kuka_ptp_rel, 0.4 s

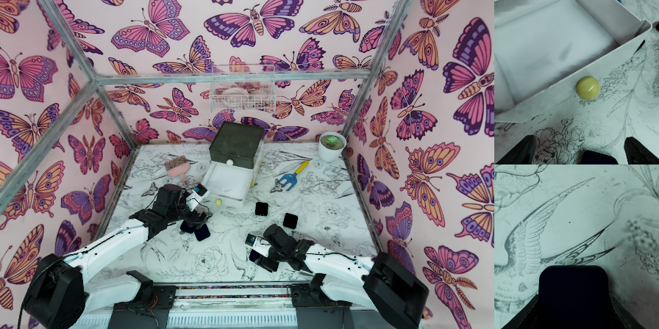R joints 49 62 16 -11 -11 -16, 132 -101 19, 20 53 -83, 93 -37 -1, 59. L joints -26 70 38 -13 15 18, 284 114 126, 50 -55 -67, -76 -65 -4, 78. Camera -126 -66 895, 63 1 -78, -1 -100 -2

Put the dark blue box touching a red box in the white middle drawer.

R: PTP_REL {A1 1.00, A2 -6.50, A3 6.92, A4 -13.58, A5 2.29, A6 3.44}
R: GRIP(54.9)
L: PTP_REL {A1 6.01, A2 7.05, A3 9.52, A4 -17.09, A5 5.37, A6 21.01}
L: GRIP(78.3)
